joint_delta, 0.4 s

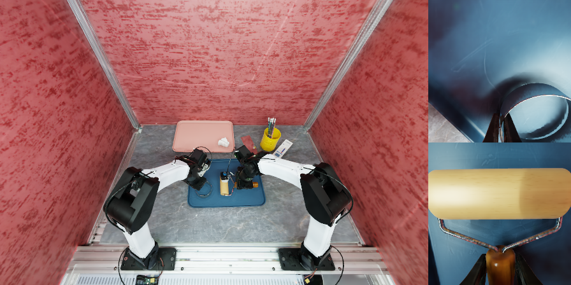R joints 33 111 74 -44 -11 -56, 301 -68 36, 2 23 -97, 100 1 2, 28. L joints -27 104 61 -36 2 7, 308 137 25, 16 -11 -98, -57 -82 0, 4. Camera -52 59 797, 63 -1 -77, 0 -100 1

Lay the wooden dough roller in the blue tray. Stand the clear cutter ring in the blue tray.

R502514483511483493472 L500500500500500500496
